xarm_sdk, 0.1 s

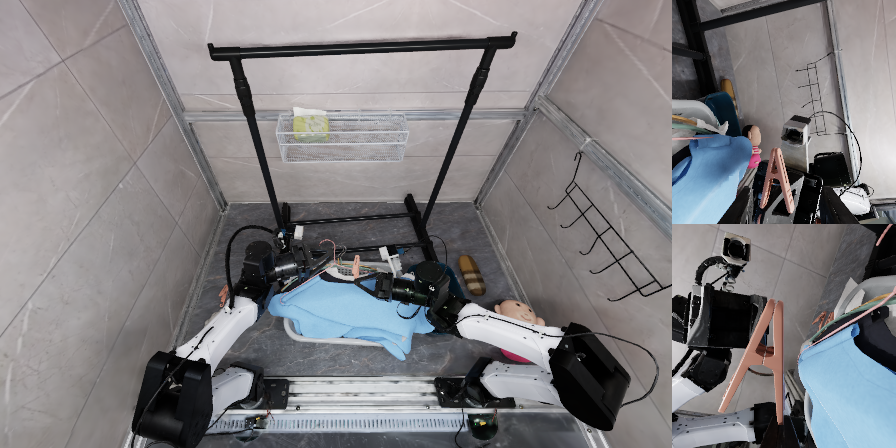R 224 9 233, 28 95 -14, 32 -23 -92, 2. L 281 95 277, 35 -94 -5, -18 -12 98, 38. Camera -129 70 890, 65 0 -76, 0 -100 -1
right.set_servo_cartesian([223.7, 9.2, 232.6, -98.7, -21.8, -13.4])
right.set_gripper_position(15)
left.set_servo_cartesian([281.0, 94.9, 276.7, 93.0, -11.9, 19.9])
left.set_gripper_position(355)

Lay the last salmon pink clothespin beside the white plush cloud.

right.set_servo_cartesian([222.3, 22.1, 246.9, -91.6, -22.2, -16.0])
right.set_gripper_position(0)
left.set_servo_cartesian([273.9, 77.5, 274.9, 90.3, -10.5, 16.9])
left.set_gripper_position(358)
